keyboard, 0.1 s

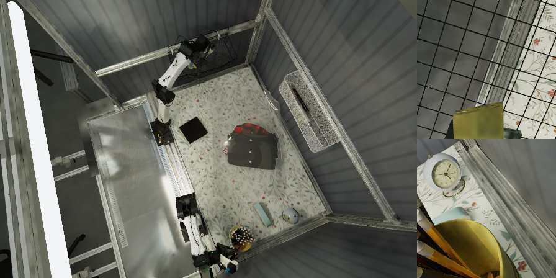R 127 1190 -229, 92 38 13, -3 38 -93, 21. L -53 1079 806, 13 89 43, 62 26 -74, 40. Camera 1375, 0 96 29, 100 0 0

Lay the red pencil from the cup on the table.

R> s1 x1 L> r1
